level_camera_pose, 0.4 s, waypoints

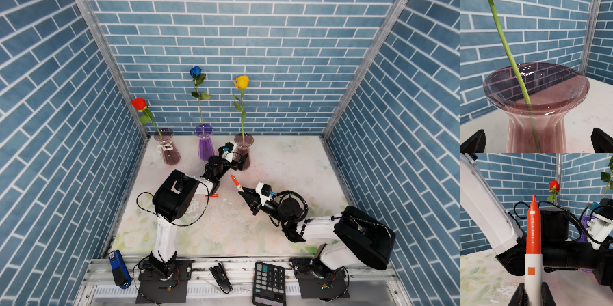R 60 673 363, -86 -14 49, 50 0 87, 14. L 52 713 608, 61 -2 79, 79 0 -61, 92. Camera 888, 1 77 64, 100 -1 0
R515668341414486549550500587014 L513678402561498579579500439092

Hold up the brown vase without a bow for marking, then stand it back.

R515668341414486549550500587000 L521682414561503580580499440093
